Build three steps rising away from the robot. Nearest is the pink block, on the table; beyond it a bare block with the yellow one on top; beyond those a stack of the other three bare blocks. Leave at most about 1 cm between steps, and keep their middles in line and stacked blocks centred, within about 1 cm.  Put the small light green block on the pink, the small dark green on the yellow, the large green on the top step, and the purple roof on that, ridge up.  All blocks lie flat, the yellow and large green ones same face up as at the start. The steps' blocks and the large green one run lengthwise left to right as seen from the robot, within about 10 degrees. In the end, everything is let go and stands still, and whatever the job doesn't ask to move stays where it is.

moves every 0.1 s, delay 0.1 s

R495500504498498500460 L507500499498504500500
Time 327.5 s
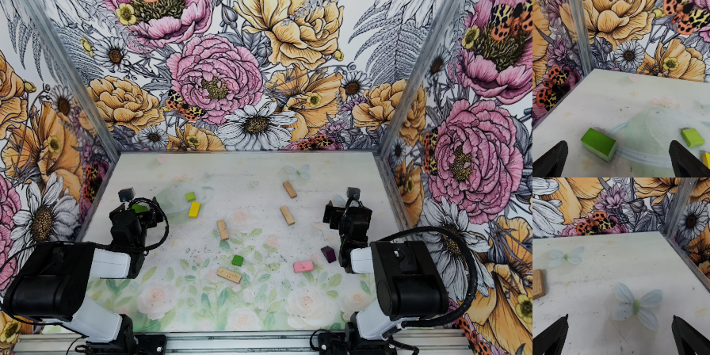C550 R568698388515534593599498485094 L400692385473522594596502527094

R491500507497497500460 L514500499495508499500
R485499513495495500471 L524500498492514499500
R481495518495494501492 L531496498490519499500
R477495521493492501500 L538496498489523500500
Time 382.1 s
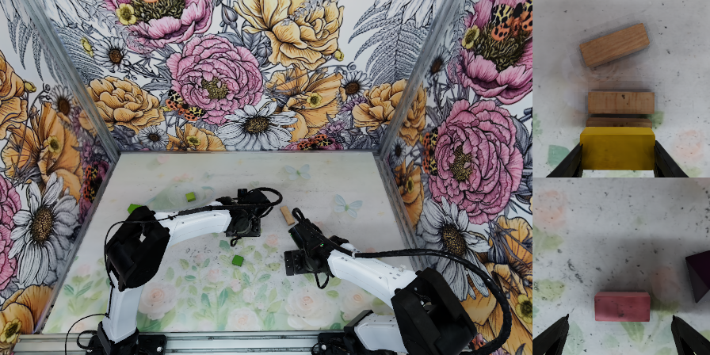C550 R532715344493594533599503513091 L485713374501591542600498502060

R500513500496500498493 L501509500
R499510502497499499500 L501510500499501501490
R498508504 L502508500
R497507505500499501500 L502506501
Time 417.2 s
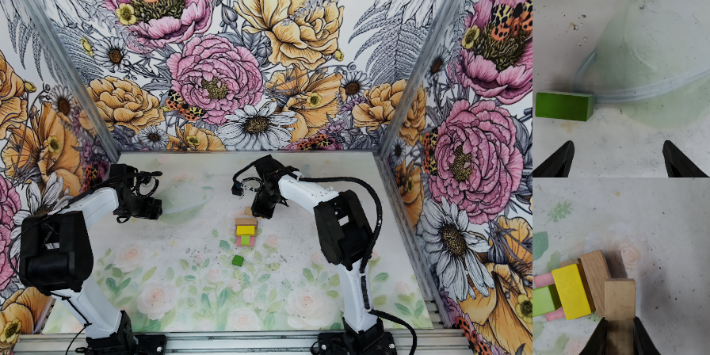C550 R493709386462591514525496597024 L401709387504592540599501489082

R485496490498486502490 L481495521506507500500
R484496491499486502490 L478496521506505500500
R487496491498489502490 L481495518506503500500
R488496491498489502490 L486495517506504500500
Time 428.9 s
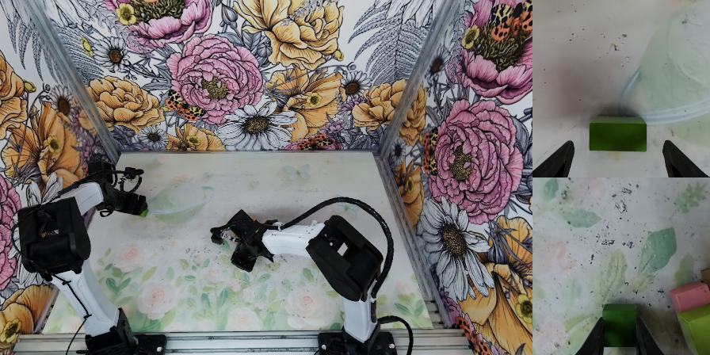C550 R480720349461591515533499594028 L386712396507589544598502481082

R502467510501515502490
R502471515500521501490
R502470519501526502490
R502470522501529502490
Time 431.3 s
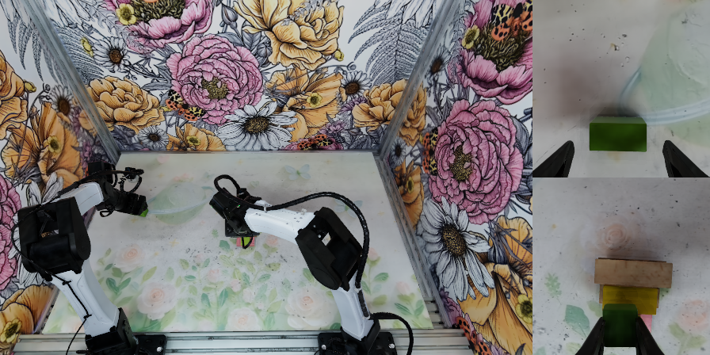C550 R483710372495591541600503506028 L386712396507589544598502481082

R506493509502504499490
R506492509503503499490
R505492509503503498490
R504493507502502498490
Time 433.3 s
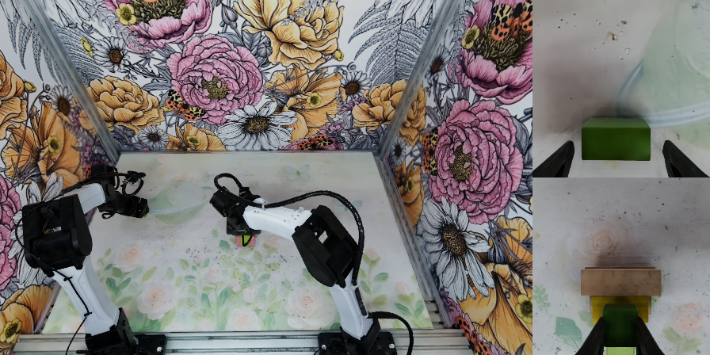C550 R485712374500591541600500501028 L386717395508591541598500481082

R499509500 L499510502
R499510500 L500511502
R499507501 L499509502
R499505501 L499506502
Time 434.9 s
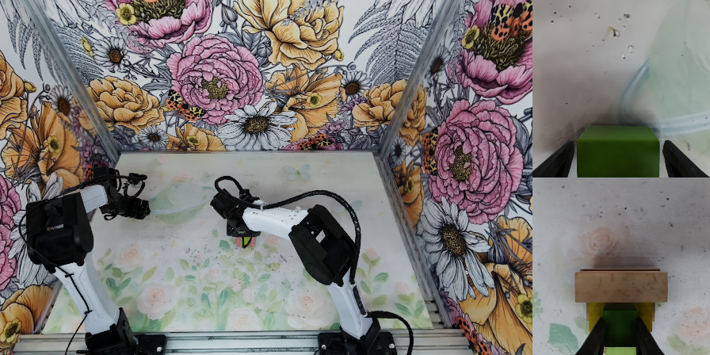C550 R485715374500591541600500501028 L386721396508591540598500481082

hold
hold
R500500499499500499526 L500500500499500500460
R500500499499500499526 L500500500499500500460
R500500499499500499523 L500499500499500500460
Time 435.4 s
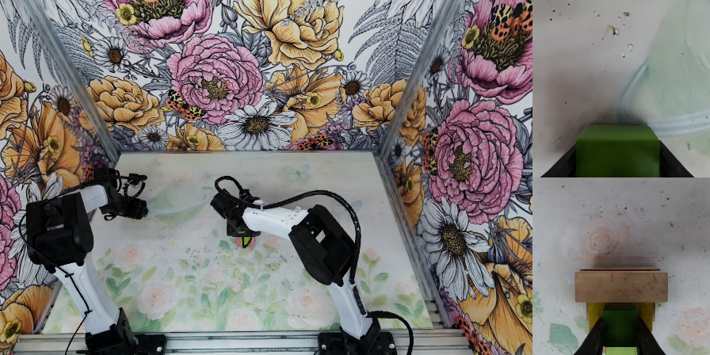C550 R485715374500591541600500501040 L386721396508591540598500481063

L500499500499500500460
R499489501501500501500 L500496500500500500460
R499481501503500502500 L500493500501500500460
R498471502504500504500 L500479500503500501490
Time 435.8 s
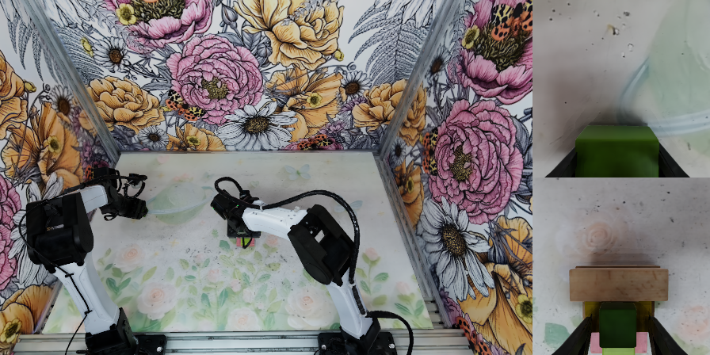C550 R486716373501592539600499501052 L386721396508591540598500481061

R497462502506500505500 L500465500505500501490
R502459502506500505500 L508459499505499501490
R506460501506499505500 L515454501506499501490
R514466499506498504500 L525456501506498501490
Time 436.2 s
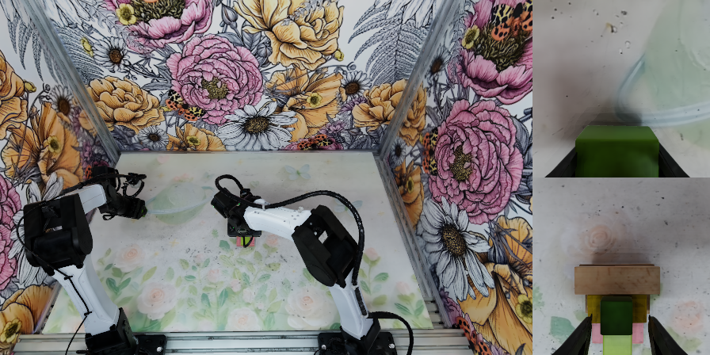C550 R486712373499591541600500501052 L387717394507591540598500481061

R522474495505497501500 L534461500505498500490
R528481493505495500500 L540467497504497500490
R527481495506494501500 L541471494503496499490
R526481496507493502500 L540475492502495499490
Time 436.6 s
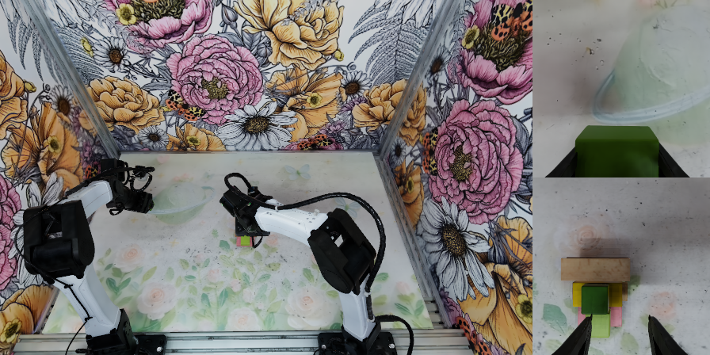C550 R494708370499591542600499503052 L397709395507590542598501481060

R525480498508493503500 L540477493502494499490
R523481498508492503500 L540478493502493499490
R523483498508492503500 L540479493503493499490
R523485498508492503500 L540480492503493499490
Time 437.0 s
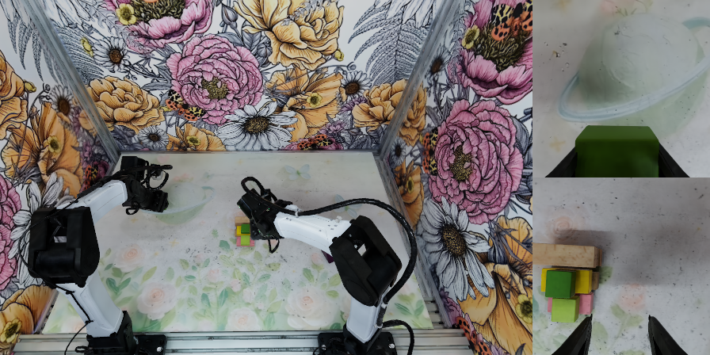C550 R504706367498590544600498507052 L411706393506591541598501483060

R523486498508492503500 L539480492503493499490
R523487498508492503500 L539481493503493498490
R523487499508492503500 L539482493504493498490
R523488498508491503500 L539481495504493498490
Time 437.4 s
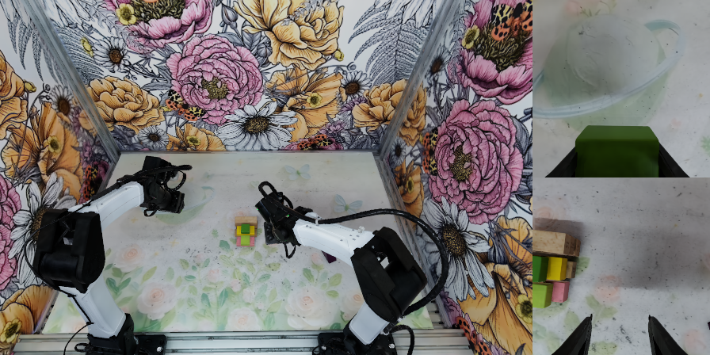C550 R514706365496589546599498512052 L425704390506591540599500485060

R523489498508491503500 L539480496505493498490
R522490498508491502500 L539479497505492498490
R522491498509491502500 L540478500506492498490
R522492498509491502500 L540478502506492498490
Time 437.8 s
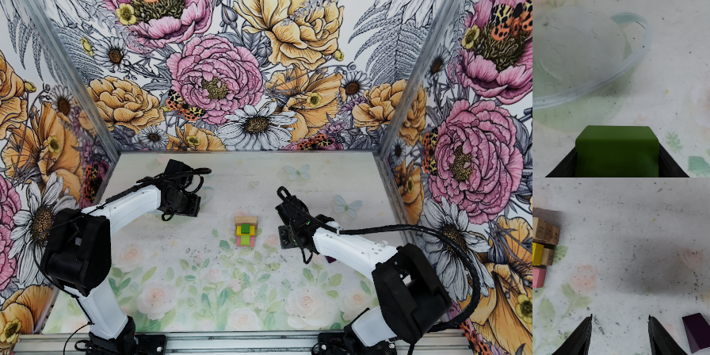C550 R524706362493588548598498517052 L439704387505592539599500487060

R522492498509491502500 L541481502505492498490
R522493499508490502500 L540487501503492498490
R521493499509490502500 L540492499502493499490
R522495498509490502500 L539494498502493499490
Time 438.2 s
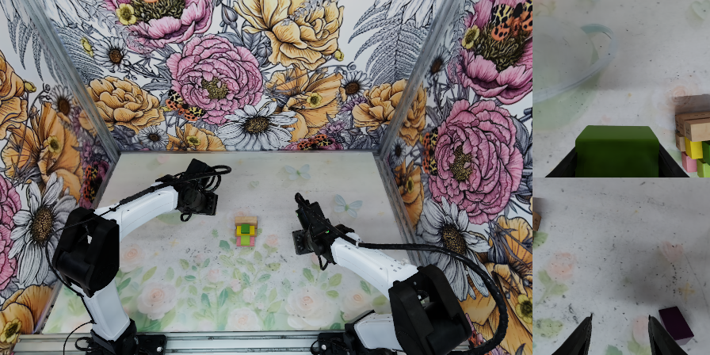C550 R534707359491586550598498522052 L453701386505591542600499490060

R521496498509490502500 L539494498502493499490
R520497499509489502500 L540494499503492499490
R519498499509489502500 L540494499503492499490
R510496501508490502500 L526494500503493499490
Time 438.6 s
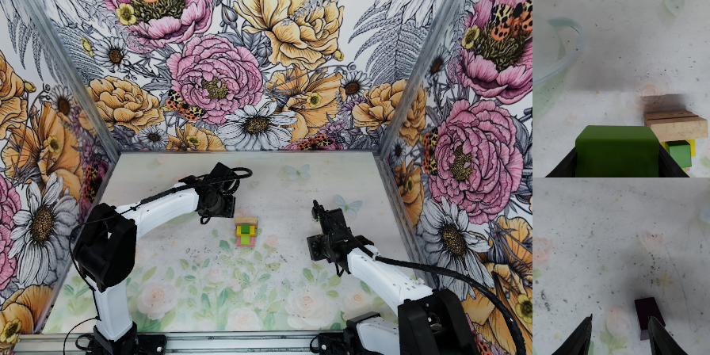C550 R545709357489585551597497526052 L467702384504591542600499493060

R507496502508490502500 L522495500503494499490
R506496503508490501500 L519495501502494499490
R509498502508491501500 L522495503503495499490
R505496503508493501500 L517494503503496499490
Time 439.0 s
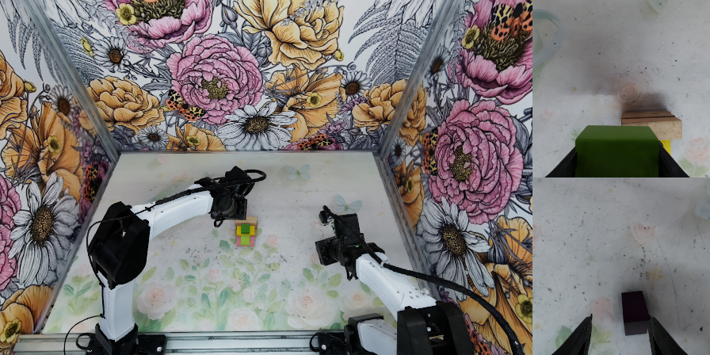C550 R550711355485584552595498531052 L475703383503591542600498497060

R502495504508493501500 L515495500502497500490
R500495505508494502500 L512495501502496500490
R502496505508494502500 L512495503503496500490
R501497505507495501500 L511496501503497500490
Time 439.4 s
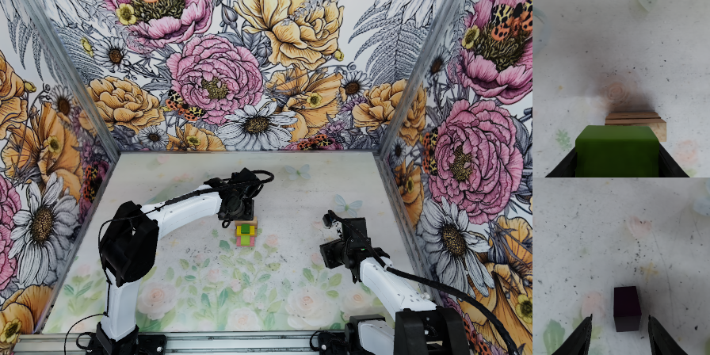C550 R553712354483583552594498533052 L480704383503591542600498499060

R500496505507495501500 L510496501503498500490
R500495506507495501500 L510495502503498500490
R501496505507496501500 L510494503503497499490
R501497505507496501500 L510494503503497499490
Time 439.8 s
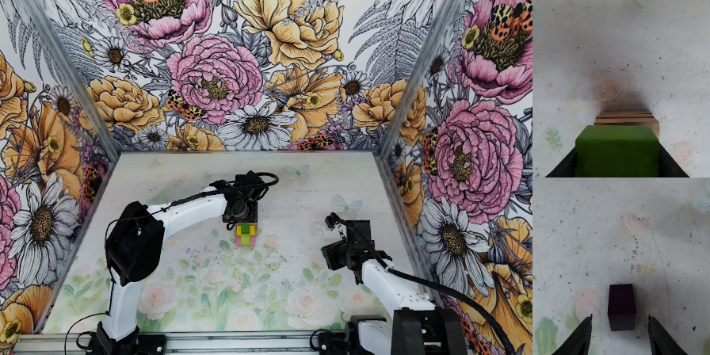C550 R554713354482583553594497535052 L483706382502591542600498499060

R499496505506496501500 L507493503503498500490
R497494505506496501500 L504493503503498500490
R496493506506497501500 L502492503503499500490
R496493506506497501500 L502492504503499500490
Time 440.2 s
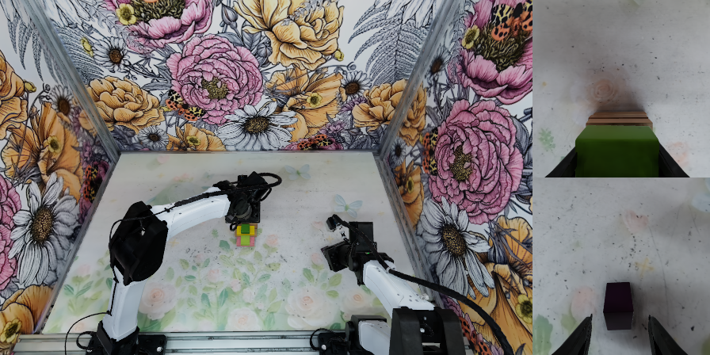C550 R555714353482582554593497536052 L485706382502591542600497500060

R496493506505497501500 L502492503
R496494505505497501500 L502492503
R497494505505498501500 L502492503
R498495503504499501500 L502494502
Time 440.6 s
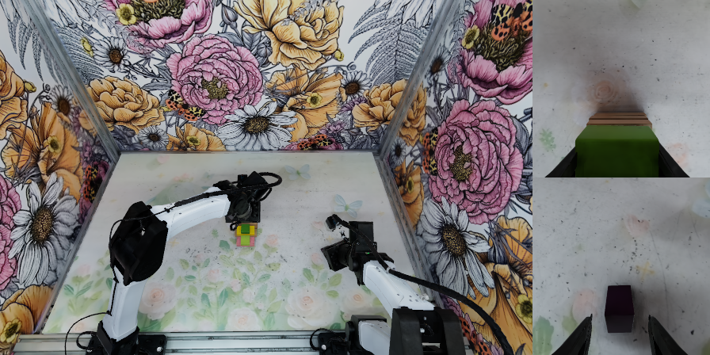C550 R554713354480581555593497538052 L485706382502590543600498501060

R499497502 L501496501
R500498501 L500498500
hold
hold
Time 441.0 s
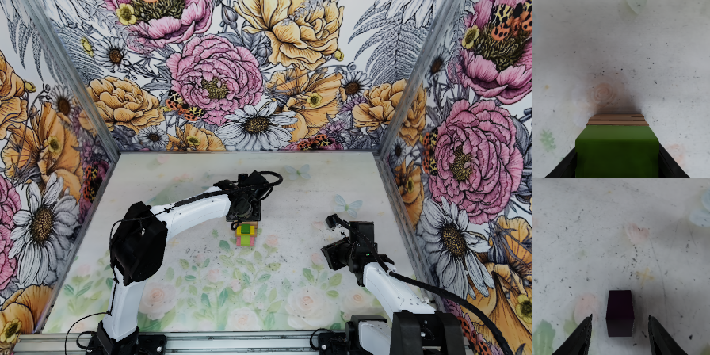C550 R554712355479579557592496539052 L485705382502590544600498501060

hold
R501509500497500499500 L500503500499500500490
R500515500495500499500 L500506500
R500518500494500499500 L500508500499500501490
R501517499494500499500 L500510500
R501513500496501499500 L500512500498500501490
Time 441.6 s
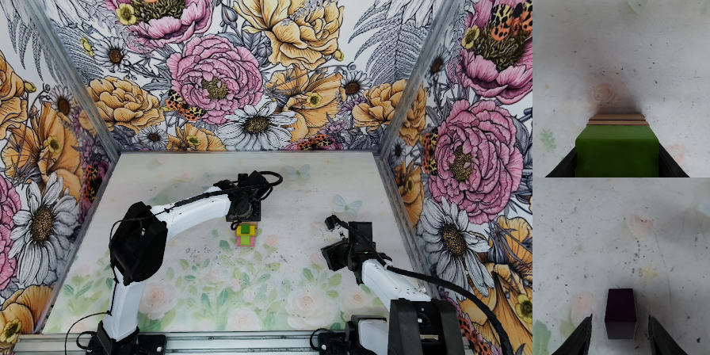C550 R554716355479582554592498539052 L485705382501590544600498501060

R501512501496501499500 L500513500
R501512500496500499500 L500513500
R502510500497501498500 L501510500
R501509500497501498500 L501510500498500501490
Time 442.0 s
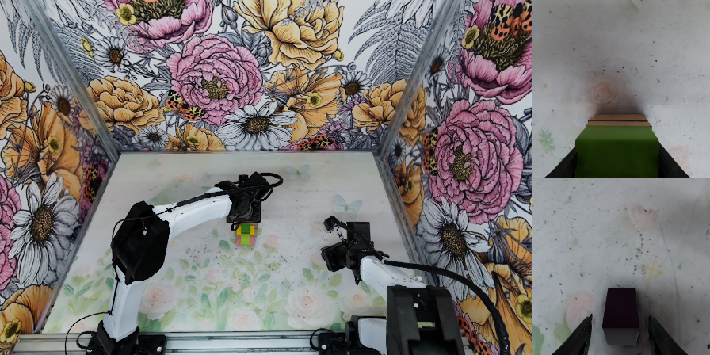C550 R554719355479584551592500539052 L485706382501590543600499501060

R501509501497501498500 L501512500
R502510500497501498500 L500512500
R501507499497501498500 L500509500
R501504500 L500507500
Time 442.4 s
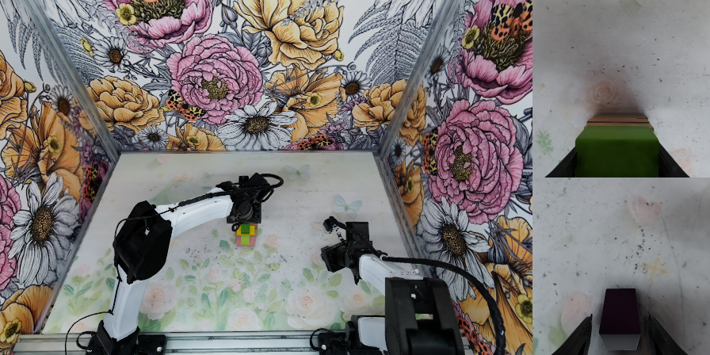C550 R554721355479585549592500539052 L485708382500591542600500501060

R501503500 L501506500
R501503499 L501507500
R501503499 L500507500
R501503500 L500506500
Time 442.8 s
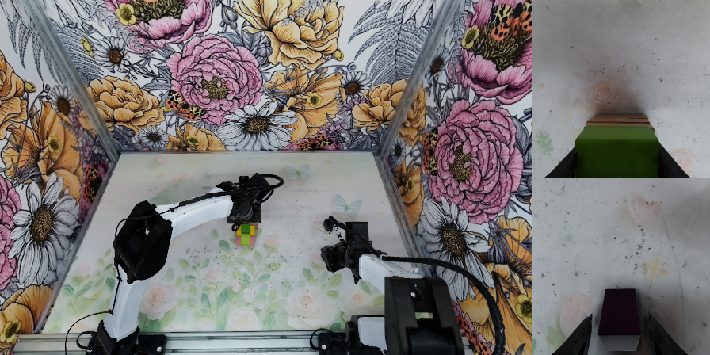C550 R554722355480585549592500539052 L485708382500591542600500501060

L501504500
L500503500
R500498501 L500502500
R500498502
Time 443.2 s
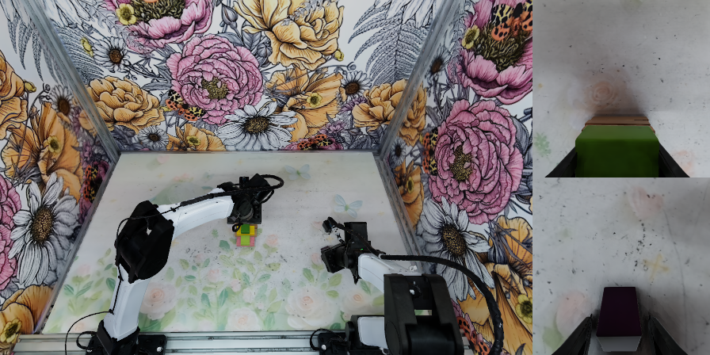C550 R555723354481586548592499539052 L485709383500591542600500501060

R500498501
R500498501
R500498502
R500498502501500501460 L500501499500500500519
R500498502501500501460 L500501499500500500519
R500498501501500501465 L500501499500500500518
